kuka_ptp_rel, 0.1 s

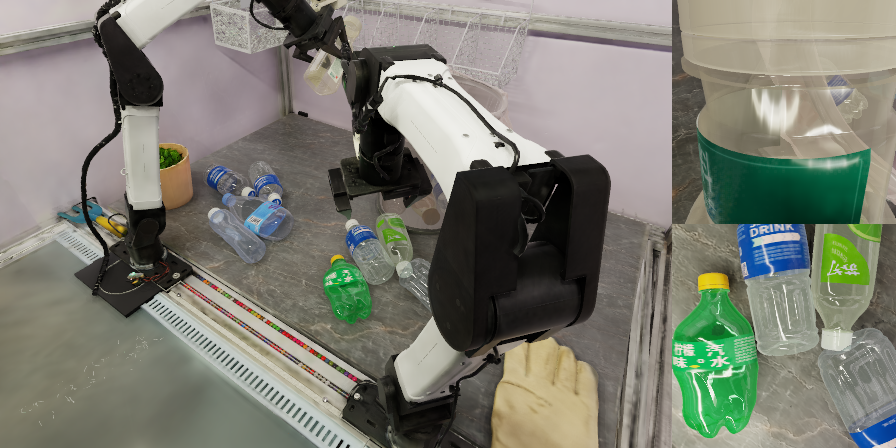R joints 50 74 78 -76 8 1, 186 -121 213, 30 15 -94, 71 -70 11, 92. L joints -25 103 129 -73 6 -27, 394 107 349, 56 -37 -74, -13 -92 36, 59. Camera -255 -355 577, 63 45 -63, 58 -82 0

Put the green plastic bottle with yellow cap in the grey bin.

R: PTP_REL {A1 1.00, A2 0.49, A3 -1.29, A4 -0.30, A5 -1.01, A6 0.81}
R: GRIP(92.4)
L: PTP_REL {A1 -0.19, A2 0.70, A3 1.30, A4 1.16, A5 -0.11, A6 0.46}
L: GRIP(19.2)
